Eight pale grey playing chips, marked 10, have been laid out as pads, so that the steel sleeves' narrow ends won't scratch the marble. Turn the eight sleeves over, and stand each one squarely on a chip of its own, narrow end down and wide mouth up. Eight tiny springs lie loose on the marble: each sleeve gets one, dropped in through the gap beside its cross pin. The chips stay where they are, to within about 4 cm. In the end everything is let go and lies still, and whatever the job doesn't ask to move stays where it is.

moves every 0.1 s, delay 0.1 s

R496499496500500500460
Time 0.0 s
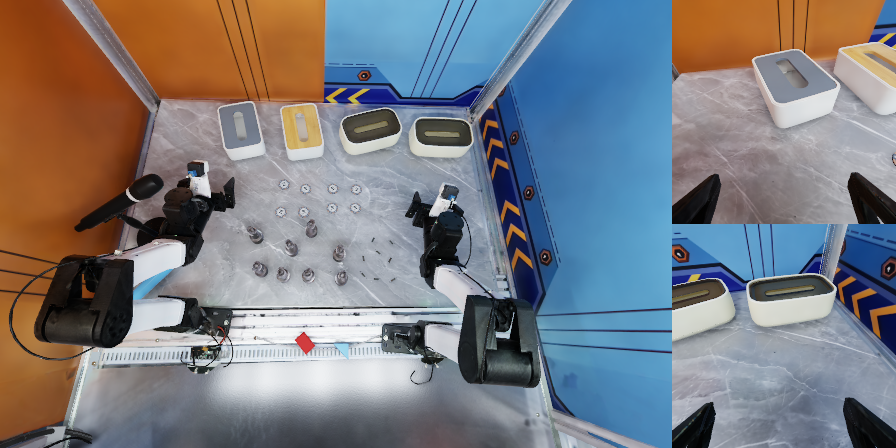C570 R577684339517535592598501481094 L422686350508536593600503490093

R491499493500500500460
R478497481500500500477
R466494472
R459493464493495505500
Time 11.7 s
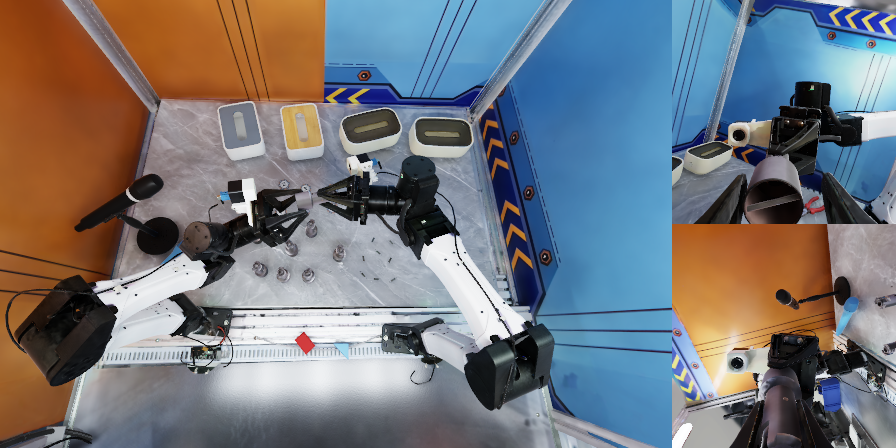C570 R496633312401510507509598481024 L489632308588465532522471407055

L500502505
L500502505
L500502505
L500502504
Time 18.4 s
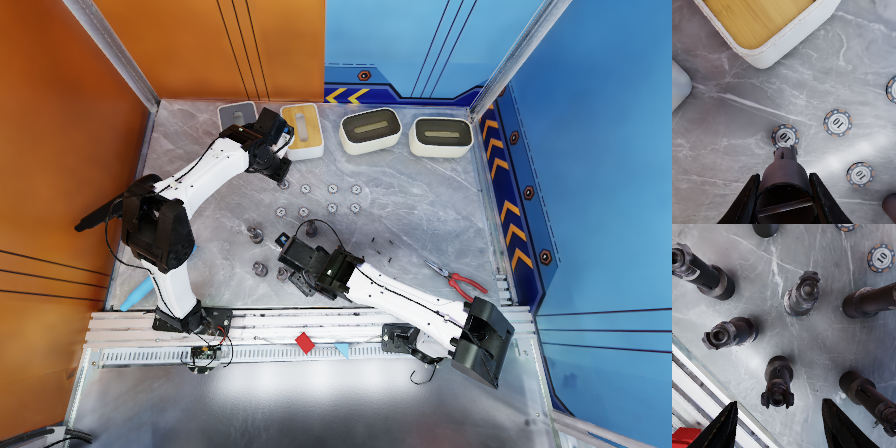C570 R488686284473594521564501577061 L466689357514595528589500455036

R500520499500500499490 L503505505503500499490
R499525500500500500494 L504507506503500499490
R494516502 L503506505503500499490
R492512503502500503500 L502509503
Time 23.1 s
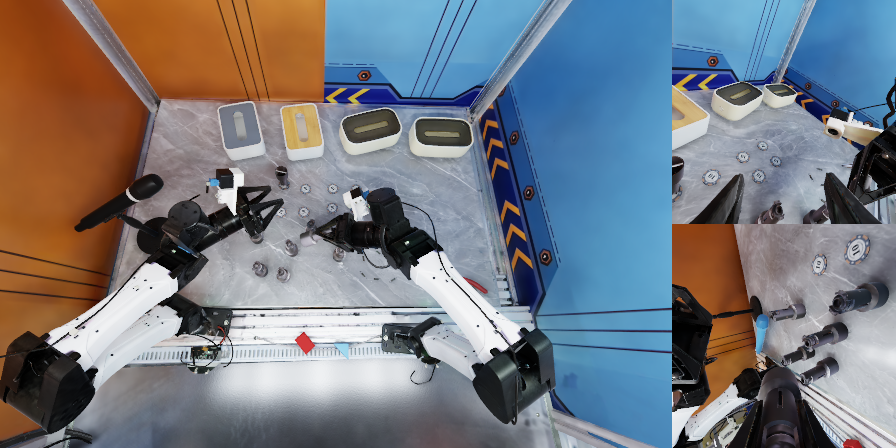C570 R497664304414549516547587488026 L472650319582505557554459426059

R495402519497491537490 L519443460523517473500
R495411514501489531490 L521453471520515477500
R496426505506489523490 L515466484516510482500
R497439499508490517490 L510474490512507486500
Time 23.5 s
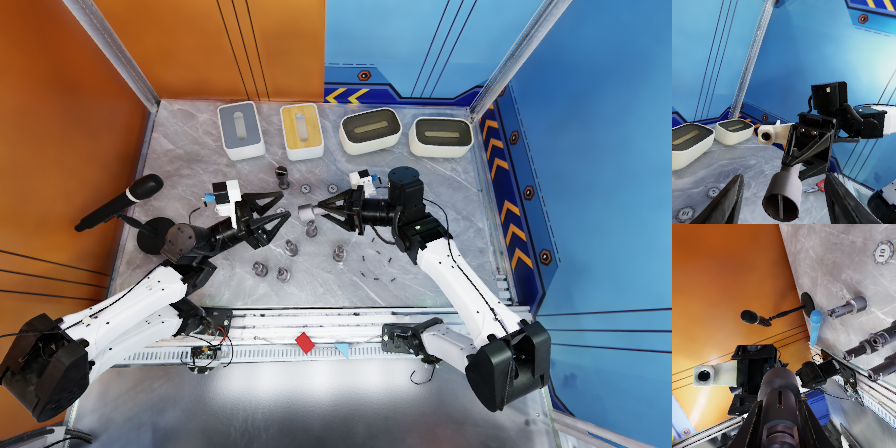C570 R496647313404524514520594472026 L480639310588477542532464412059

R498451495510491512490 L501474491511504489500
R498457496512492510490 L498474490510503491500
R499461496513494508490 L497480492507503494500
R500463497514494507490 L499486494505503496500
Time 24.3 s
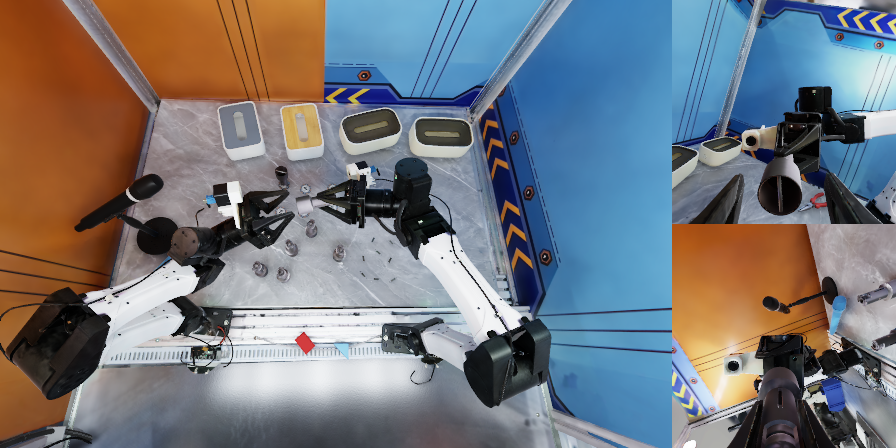C570 R496638313401514508512595472026 L482635308587466536525469408059

R500486497507498503490 L500495499
R501492498504499501490 L500498500
R501495499
R501497500
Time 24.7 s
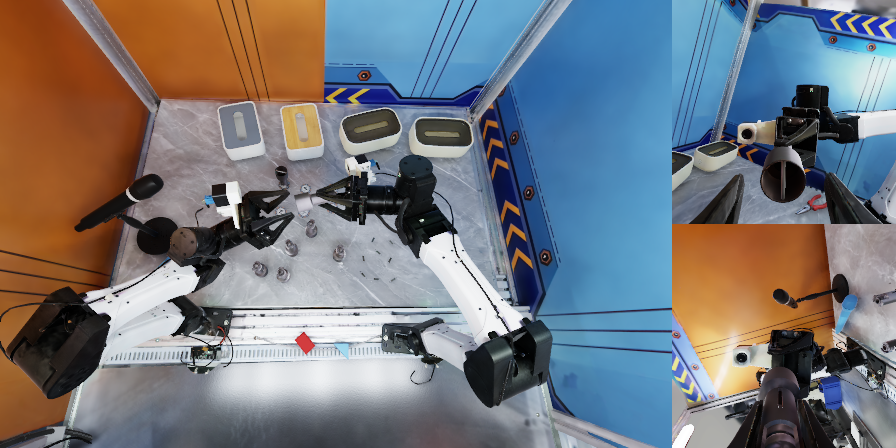C570 R495634312401511506509597479026 L482633307587464533523471407059

hold
hold
hold
R500502501
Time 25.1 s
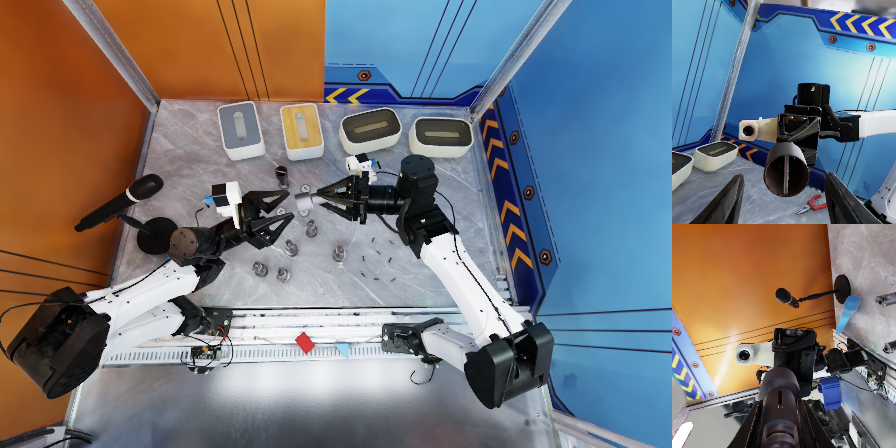C570 R496633312401510506509598481026 L482633307587464533523471407059

R500502501
R500502501
R500502501
R500502501
hold
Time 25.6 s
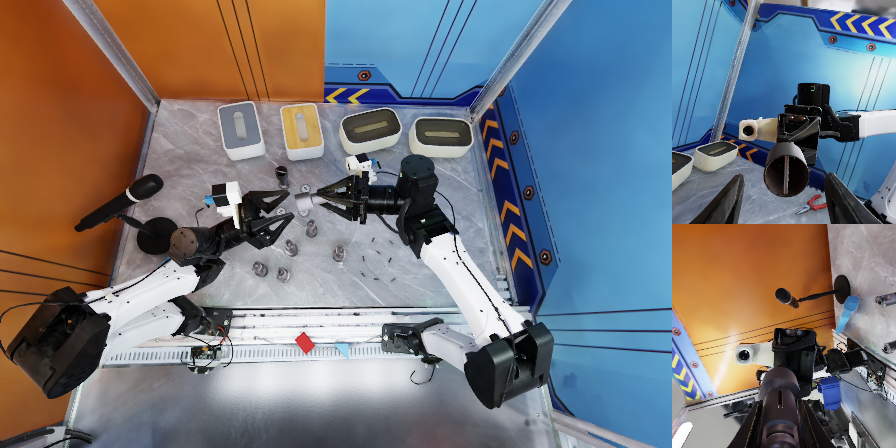C570 R496633312401510506509598481026 L482633307587464533523471407059

hold
hold
hold
hold
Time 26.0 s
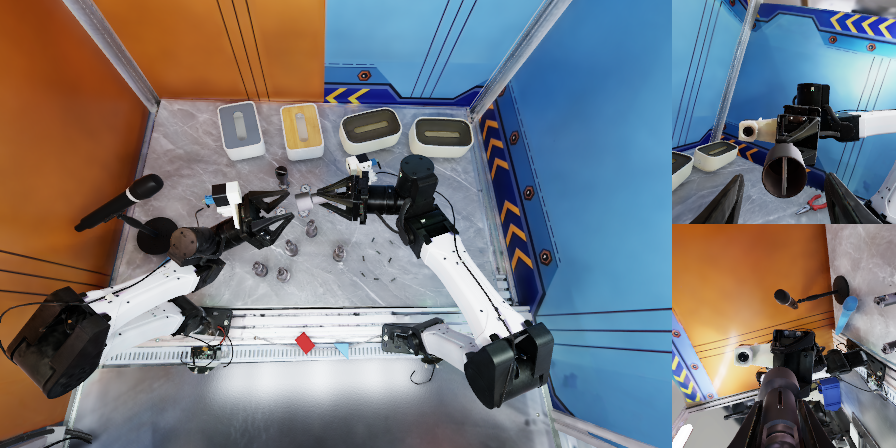C570 R496633312401511507509598480026 L482633307587464533523471407059

L506500502499500500495
L511500503500500500495
L513498504
L509495503
L506492503502498498500
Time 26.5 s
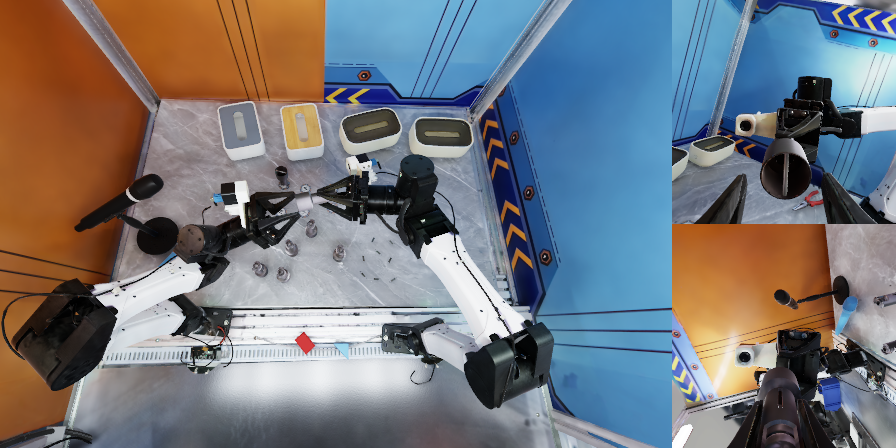C570 R496633312401511507509598480026 L485635308588466532522469408055

L505492503502497498500
L507492504503497498500
L507492505503497498500
L508493505503497499500
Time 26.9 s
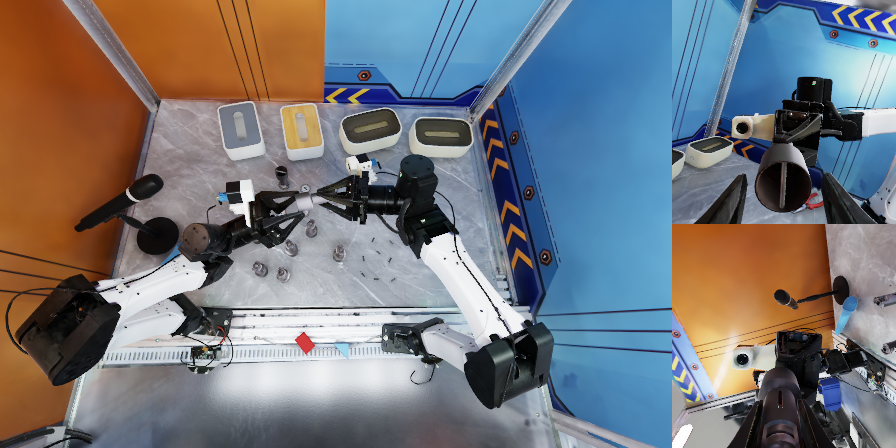C570 R496633312401511507509598480026 L488635308588466532521468408055

L504492504503497498500
L502492502503497498500
L500494502503497499500
L499494502503498499500
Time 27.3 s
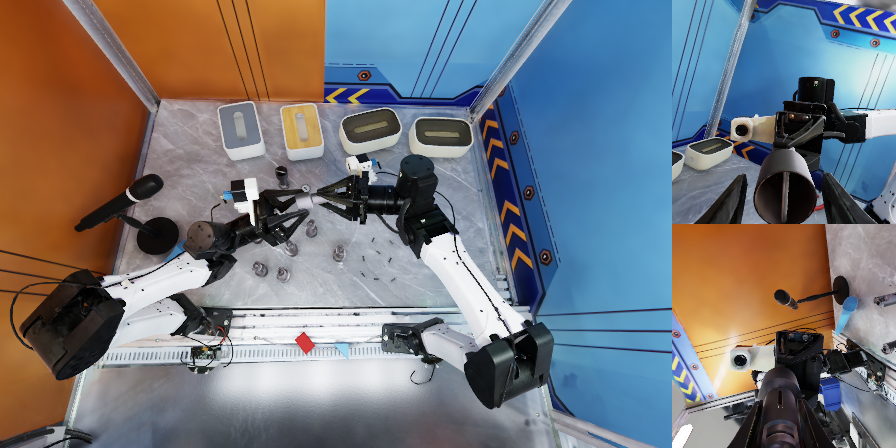C570 R496633312401511507509598480026 L489634309588466532522468408055

L499494502503498499500
L499494502502498499500
L499495501502498499500
L499497501
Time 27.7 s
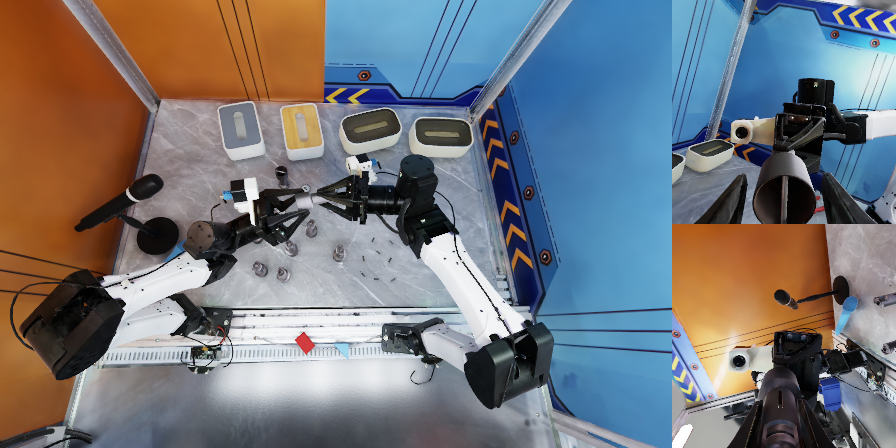C570 R496633312401511507509598480026 L489634309588465533522470407055

L499498501
L500498500
L500498499
L500498499
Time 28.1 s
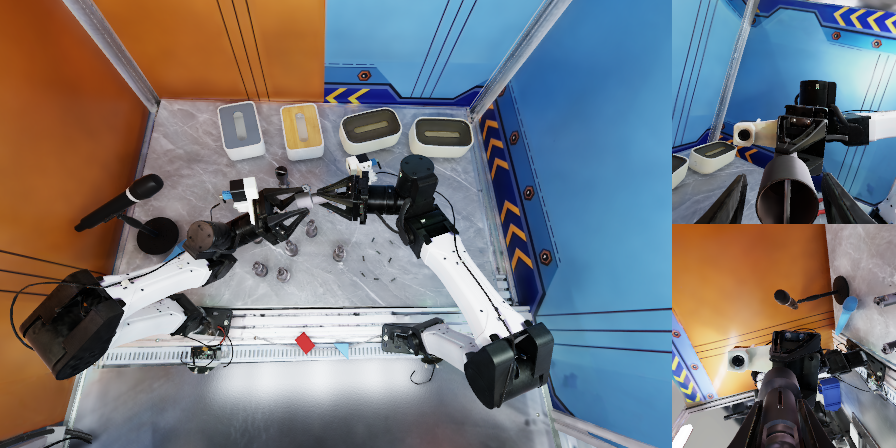C570 R496633312401511507509598480026 L489633310587465534524470408055

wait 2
L500499499500500499469
L500499499500500499469
L499499499500500500483
L499499500500500500488
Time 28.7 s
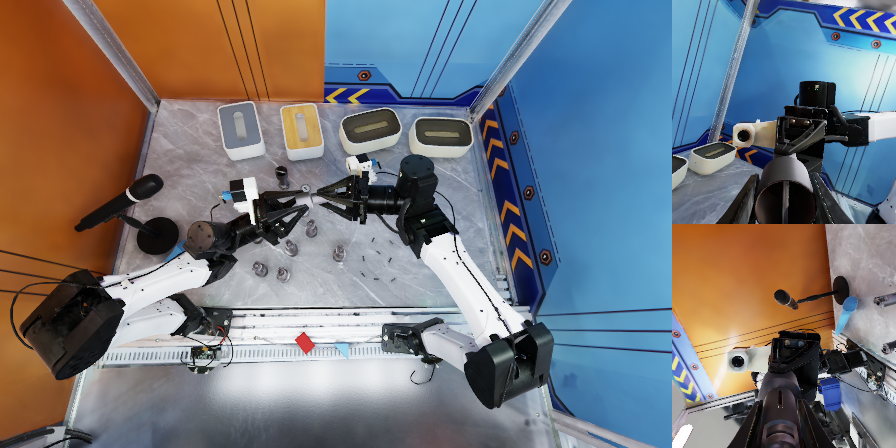C570 R496633312401511507509598480026 L489633310587464534524470407037

L500500500500500500488
L500500500500500500488
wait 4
R500500500500500500537 L499500500
R501500500500500500537
R501501500499500500526 L498499499
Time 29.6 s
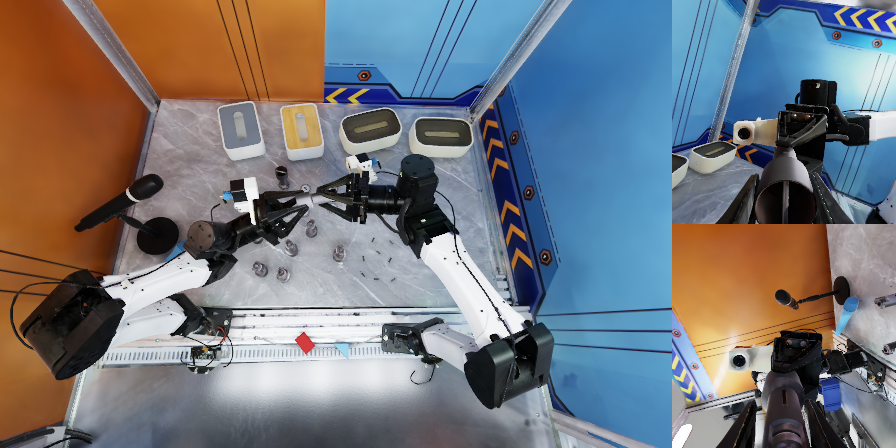C570 R496632312401510507509598482048 L490634310588466534524470408037

R501507500497500499500 L497495498502500498490
R501510500496501499500 L496494498502500498490
R502510500496501499500 L496494497502500498490
R506510501496501499500 L492494496502500498490
R510509501496500499500 L488494495502501498490
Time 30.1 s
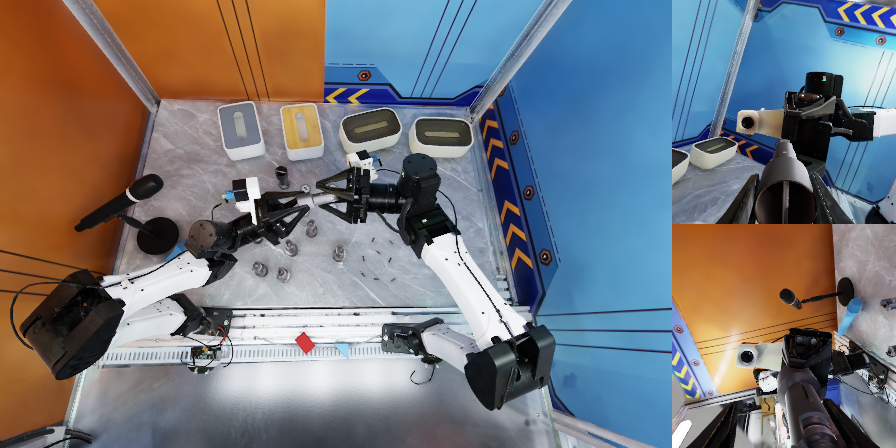C570 R496631312401509507508598483062 L490635310588467534524469408037

R526507499497501498500 L475498495502499501490
R540505496498501498500 L462502498501497505490
R540519490505504489500 L465515510498493514490
R532535483512506482500 L475527520496491523490
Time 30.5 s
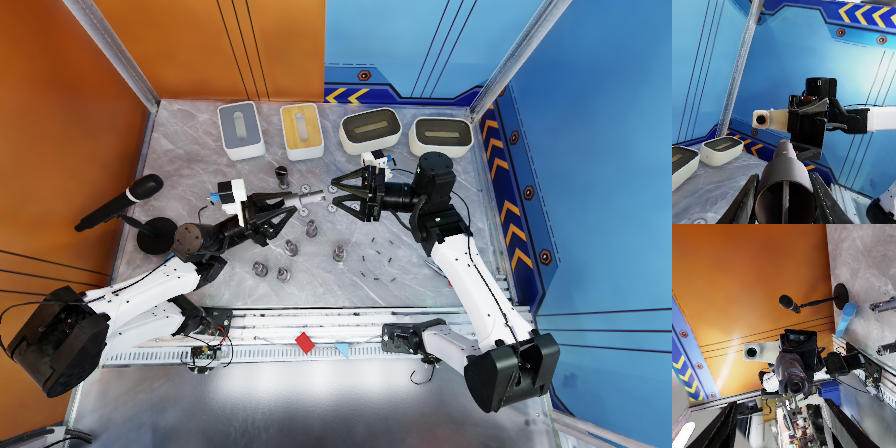C570 R505631314401510512508598483062 L481634310587468537528471409037

R515550480515505474500 L493542530493491531490
R507558482517504469500 L502550538491491537490
R503566486516503465500 L507548540492493538490
R502570488515501462500 L508546541493494539490
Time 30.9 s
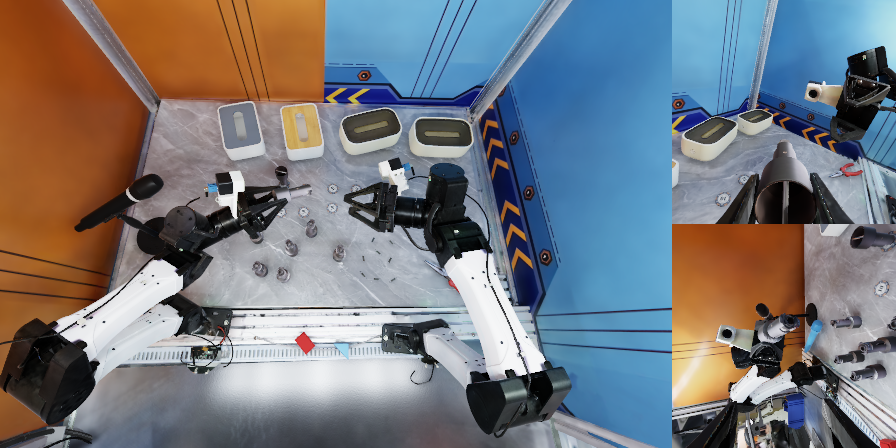C570 R511639309406526520527596501062 L477643318588494547544475414037

R503566490515499461500 L508547541493495539490
R504562491515497460500 L506547541493496539490
R505558491515494460500 L505545538494499539490
R507557491514493460500 L505542536494502539490
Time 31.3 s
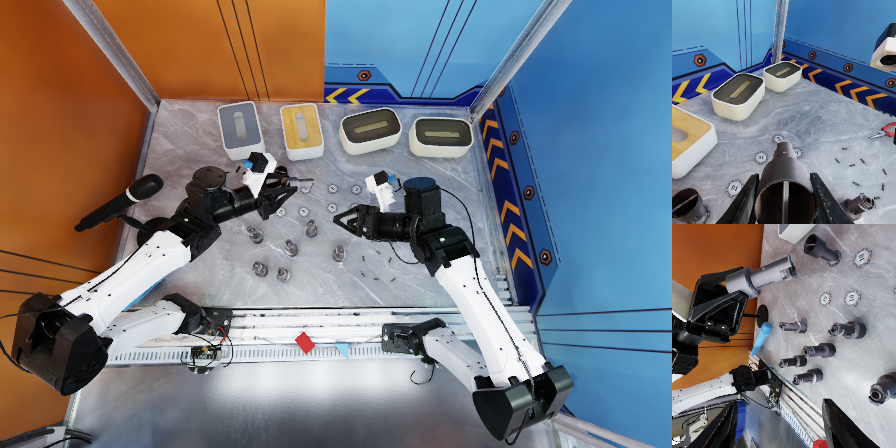C570 R508654306418551524556581519062 L480656331580531551557486419037

R509556492512491460500 L505541534493505538490
R510557494511489460500 L505541532491507537490
R511557494509487460500 L505543528489510536490
R511552494509485460500 L504545524487512536490
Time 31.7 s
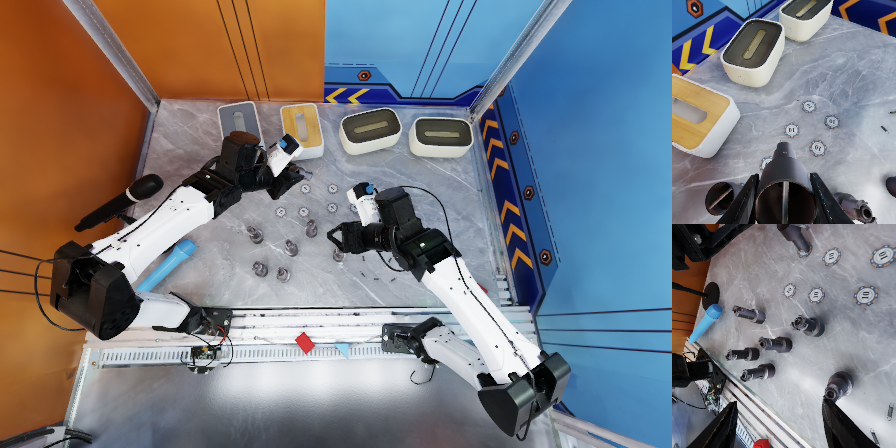C570 R507667303436572526575554538062 L482667346564562545557500418037

R511546495509484461500 L502547519485514534490
R511541496509483463500 L500548513483515533490
R512533499508484467500 L496546502482515528490
R512528500507485471500 L493543493482514525490
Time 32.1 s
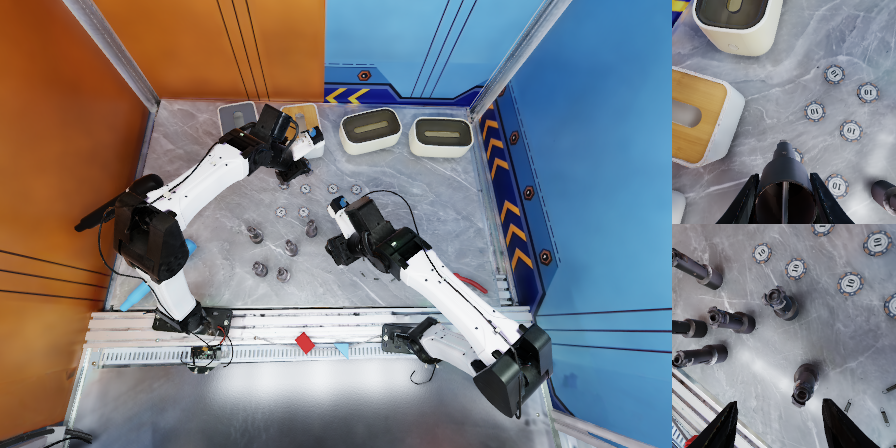C570 R507679300457587524579523556062 L485679358545584531547507412037

R512521501504489477500 L490533484484511519490
R511516500503492482500 L491523482487508514490
R510511499501495487500 L492513482490506509490
R508508498500497491500 L495508485493504505490
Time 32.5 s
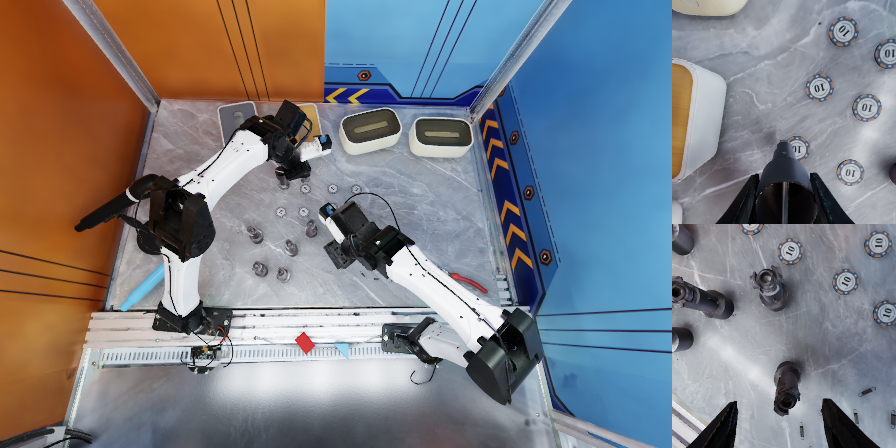C570 R509684301470592526575506566062 L484688358533593517538504407037

R507507498499498493500 L497506488494502503490
R506507497498499493500 L498506490494502502490
R506507497498500494500 L498506490494501502490
R505507497498500494500 L498506490494501502490
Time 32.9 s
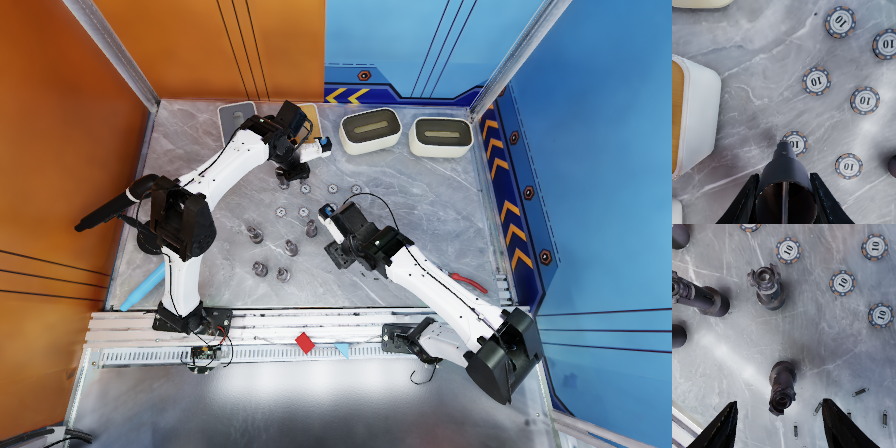C570 R509685301472592527574503567062 L484688357531594516536504407037

R505506496498500495500 L499505491495501502490
R503503497498500497500 L500504493496501501490
R502501499 L501502495
L501500498
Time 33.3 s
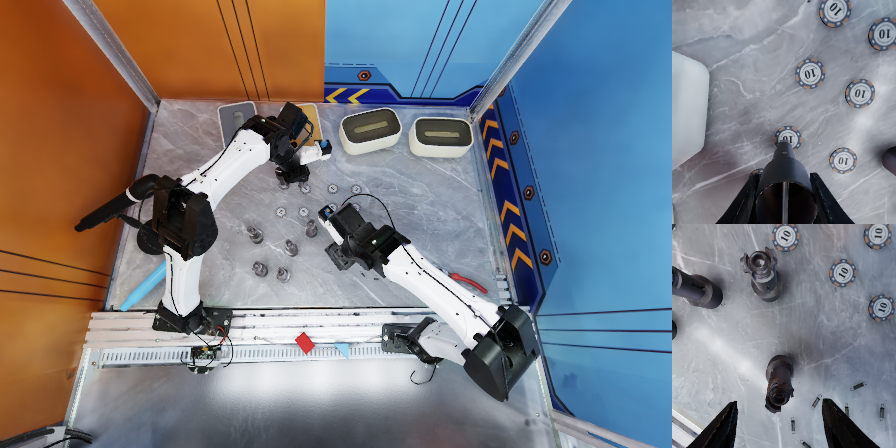C570 R510686300476594525574501567062 L483689355529595512535501407037

hold
hold
hold
hold
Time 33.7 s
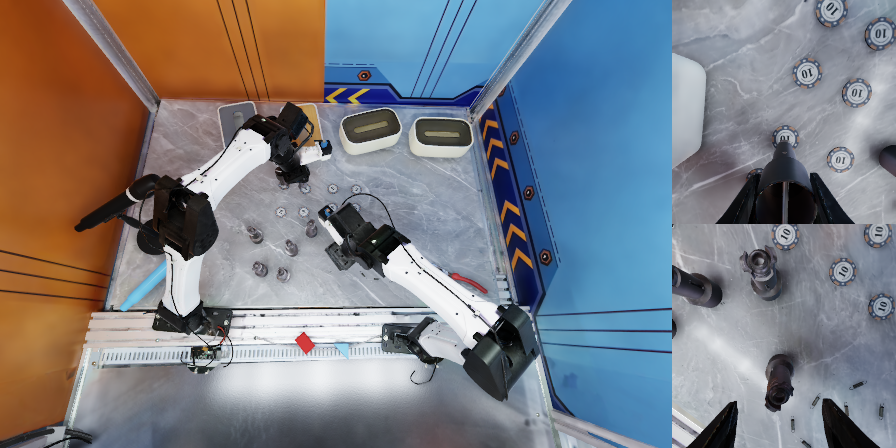C570 R511686300476594525574501567062 L483689355529595511535500406037

hold
hold
R499511500500500500490 L501504501500500498490
R499520500500500500490 L503507501
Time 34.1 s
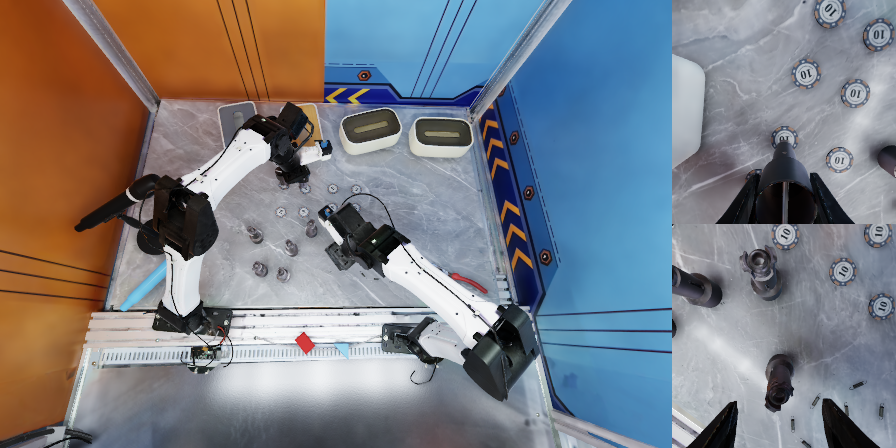C570 R510686300477594525574501567060 L483689355530595511535500406037

R499527500501500500494 L504509501500500497490
R501523499 L502510500
R499519500 L500512499
R497515502 L500511499
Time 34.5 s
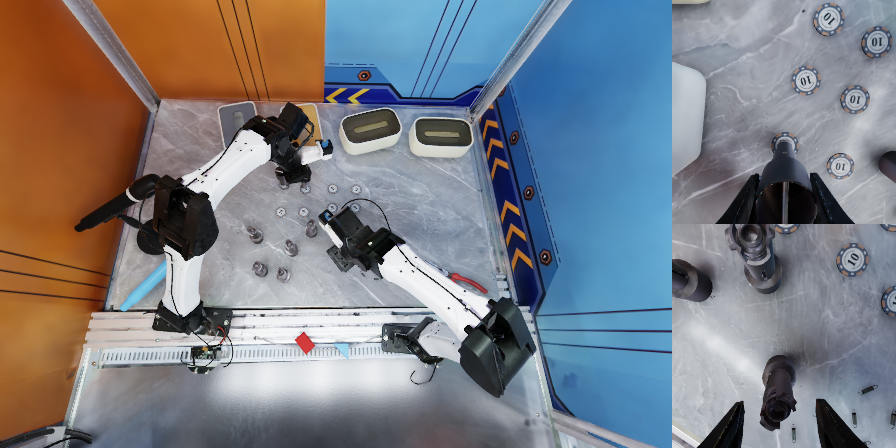C570 R511692300477594524574501567052 L485689355532594512535500406037

R498517501 L500511499
R499517499 L499511499
R500515499 L499512498
R499514499 L499512498
